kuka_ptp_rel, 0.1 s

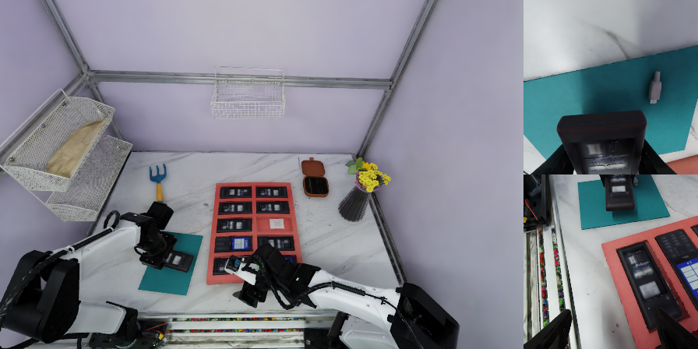R joints 57 70 32 -8 -13 -14, 140 -10 87, 16 68 -72, 97 -24 -1, 80. L joints -12 81 44 -50 -1 -88, 219 256 39, 5 -1 -100, 97 -25 5, 56. Camera -98 -54 862, 65 0 -76, 3 -100 3

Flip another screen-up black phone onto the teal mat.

R: GRIP(79.9)
L: PTP_REL {A1 -0.03, A2 0.20, A3 -0.49, A4 0.66, A5 -0.02, A6 0.03}
L: GRIP(39.8)
